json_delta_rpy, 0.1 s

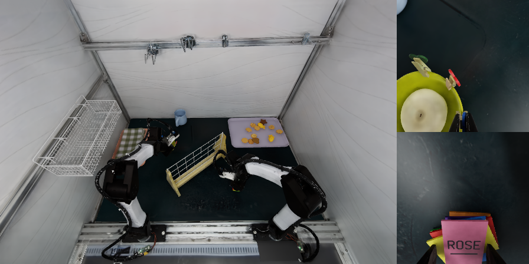R 218 -163 27, -1 -1 -100, 89 -46 -1, 45. L 440 210 87, 52 -35 -78, -69 -71 -15, 6. Camera -121 33 895, 64 1 -77, -1 -100 -2

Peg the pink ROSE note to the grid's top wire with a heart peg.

{"right": {"grip": 0.47}, "left": {"grip": 0.00}}
